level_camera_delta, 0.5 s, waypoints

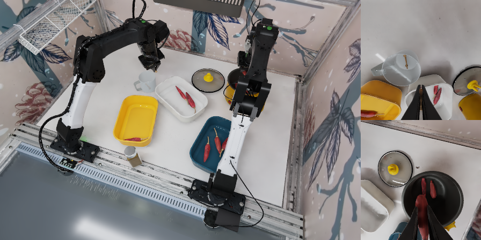R 278 668 719, -6 94 32, 99 8 -7, 18. L -123 722 779, 4 99 16, 85 -11 51, 4. Camera 842, 0 83 56, 100 0 0

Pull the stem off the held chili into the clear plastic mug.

R520601506497499492498 L456570493496494516497
